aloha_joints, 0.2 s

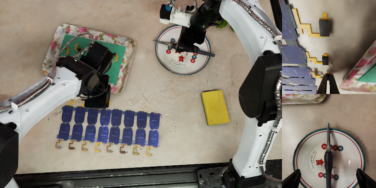R joints 5 126 109 -65 -18 -63, 452 -211 95, 10 32 -94, 93 -36 -2, 92. L joints -36 116 77 -47 11 -117, 290 54 22, -5 -19 -98, 98 -17 -1, 7. Camera 92 -29 750, 27 -4 -96, -11 -99 2
[-0.626, 2.022, 1.345, -0.817, 0.200, -2.034, 0.08, 0.093, 2.199, 1.898, -1.135, -0.317, -1.094, 0.99]

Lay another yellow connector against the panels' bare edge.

[-0.625, 2.020, 1.332, -0.811, 0.201, -2.029, 0.00, 0.093, 2.199, 1.898, -1.135, -0.317, -1.094, 1.00]
